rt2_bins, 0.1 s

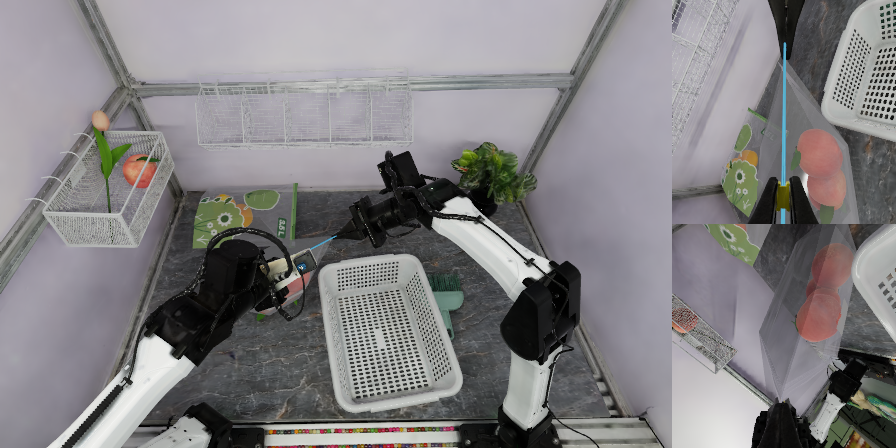R 350 45 271, 0 85 -53, -63 -41 -66, 1. L 270 157 280, 77 -36 -53, -64 -41 -66, 7. Camera -125 53 875, 64 -1 -77, -2 -100 -1

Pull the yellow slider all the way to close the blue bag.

0 128 128 128 128 128 128 255 121 139 128 128 128 128 255
